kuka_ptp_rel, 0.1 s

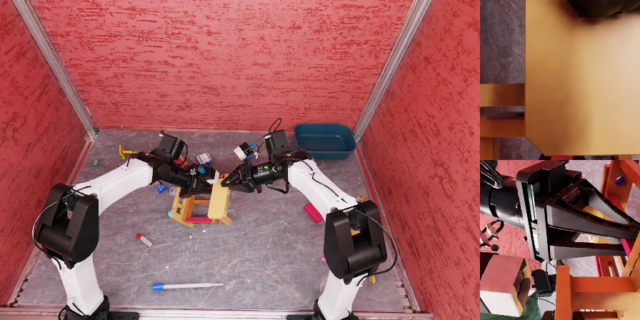R joints 19 103 82 -38 -64 27, 329 -27 211, -8 92 -39, 15 -38 -91, 8. L joints -22 109 81 -33 46 67, 360 21 136, 3 -80 -60, -97 12 -21, 12. Camera -117 -55 872, 63 -1 -78, 1 -100 2

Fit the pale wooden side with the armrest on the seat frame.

R: PTP_REL {A1 0.21, A2 -0.15, A3 -0.20, A4 0.51, A5 0.24, A6 0.20}
R: GRIP(0.0)
L: PTP_REL {A1 -0.03, A2 -0.16, A3 -0.36, A4 0.75, A5 -0.25, A6 -0.67}
L: GRIP(0.0)
